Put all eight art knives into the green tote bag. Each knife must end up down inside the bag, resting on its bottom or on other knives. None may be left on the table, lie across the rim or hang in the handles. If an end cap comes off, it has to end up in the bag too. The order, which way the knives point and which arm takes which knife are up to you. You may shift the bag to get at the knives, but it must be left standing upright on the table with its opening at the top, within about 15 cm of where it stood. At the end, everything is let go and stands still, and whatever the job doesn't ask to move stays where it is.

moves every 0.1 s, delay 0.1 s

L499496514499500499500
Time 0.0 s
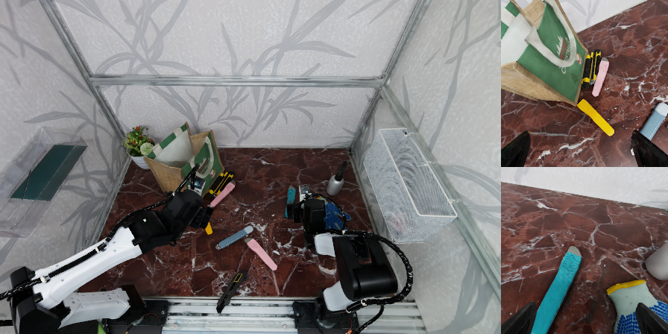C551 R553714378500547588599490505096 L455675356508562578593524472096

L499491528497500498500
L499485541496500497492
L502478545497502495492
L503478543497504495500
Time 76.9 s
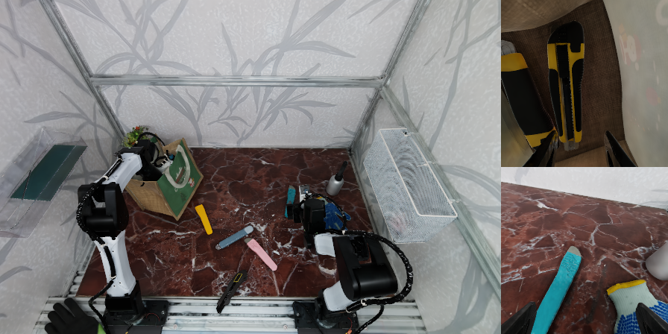C551 R553714378500547588599490505096 L416714393529595512582482446044

L493437523520506492500
L494435521518505493500
L497432512514502494500
L499430504511500494500
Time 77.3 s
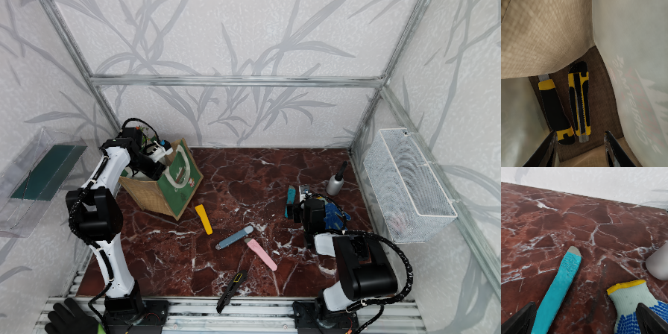C551 R553714378500547588599490505096 L414697400537589528579486440044

L502427493508495496500
L503426486506491496500
L513436472503485498500
L522444464502481498500
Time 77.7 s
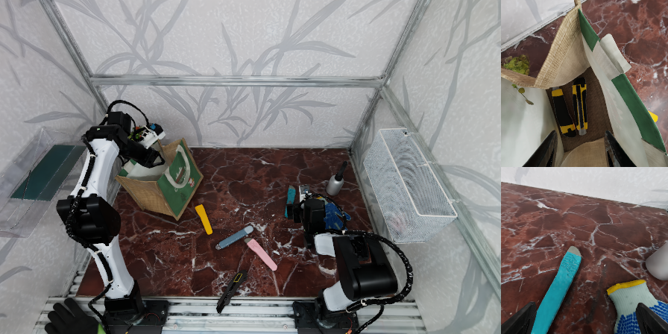C551 R553714378500547588599490505096 L415675400539584538581489443044

L528466461501479500500
L529483465501479501500
L523497474501477503500
L509501493502481503500
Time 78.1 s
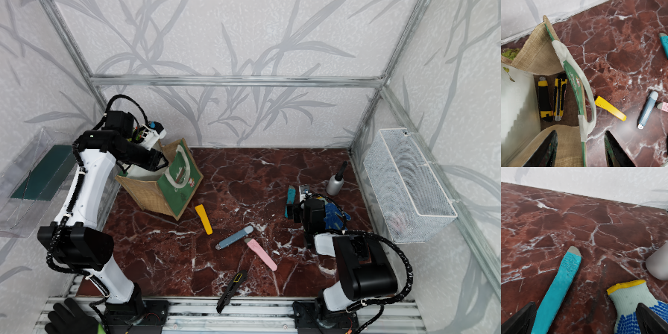C551 R553714378500547588599490505096 L426663384534583543588488455044

L508504497503480503500
L511508494504479504500
L517512485504477504500
L513503492506483503500
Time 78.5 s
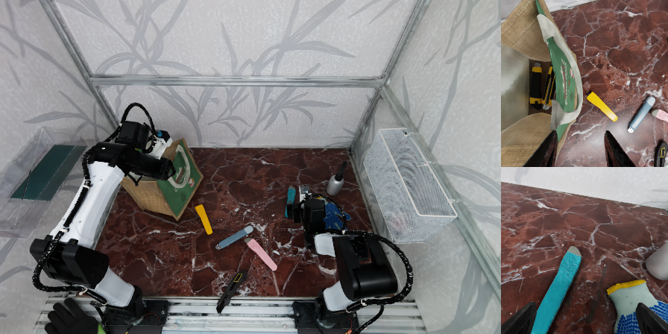C551 R553714378500547588599490505096 L433666377525586545594489469044

L508504497508481503500
L507511499507478503500
L513521491505477504500
L512514495506481503500
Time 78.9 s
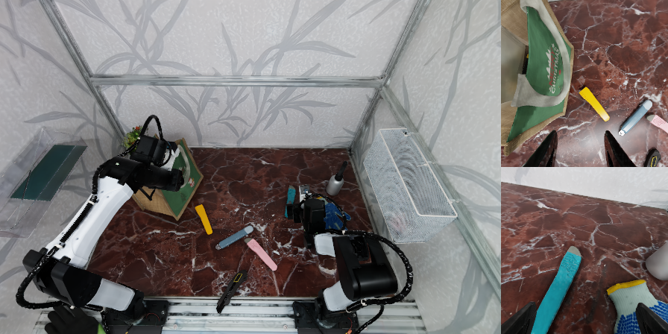C551 R553714378500547588599490505096 L440671370517586548598491481044

L508513498507479502500
L507515498507477502500
L510522493506476502500
L509517496506481502500
